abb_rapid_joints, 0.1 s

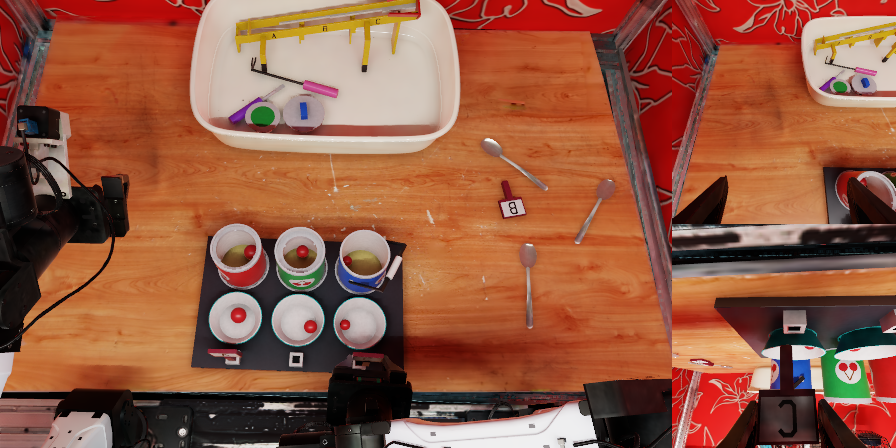R joints 96 94 61 -65 42 -79, 89 -49 96, 68 -5 -73, 5 100 -2, 41. L joints 0 53 62 -49 -1 0, 275 303 267, 77 0 -64, 0 -100 -1, 80. Camera -12 18 860, 38 -3 -93, 1 -100 3
T_ROB_R: MoveAbsJ [96.1,94.3,60.8,-65.4,42.4,-78.8], vmax, fine, tool0;
T_ROB_R: g_MoveTo 40.8;
T_ROB_L: MoveAbsJ [-0.2,52.6,61.9,-49.4,-0.7,0.3], vmax, fine, tool0;
T_ROB_L: g_MoveTo 80.3;

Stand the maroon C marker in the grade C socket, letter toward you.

T_ROB_R: MoveAbsJ [96.2,93.6,60.6,-64.0,44.1,-79.6], vmax, fine, tool0;
T_ROB_R: g_MoveTo 0.0;
T_ROB_L: g_MoveTo 80.8;
